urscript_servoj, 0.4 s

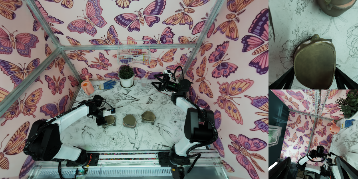R joints -6 99 62 61 -72 101, 421 -189 328, 38 92 12, 24 3 -97, 95. L joints -17 89 56 -50 13 59, 256 182 61, 3 -26 -96, -97 -24 3, 83. Camera -49 -48 798, 64 0 -77, -1 -100 -1
servoj([-0.1022, 1.7310, 1.0776, 1.0684, -1.2625, 1.7558]) # right
rq_move(0) # right
servoj([-0.2955, 1.5595, 0.9726, -0.8728, 0.2289, 1.0271]) # left
rq_move(33) # left

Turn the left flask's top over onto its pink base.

servoj([-0.2969, 1.5837, 0.9521, -0.8144, 0.2026, 1.0282]) # left
rq_move(94) # left
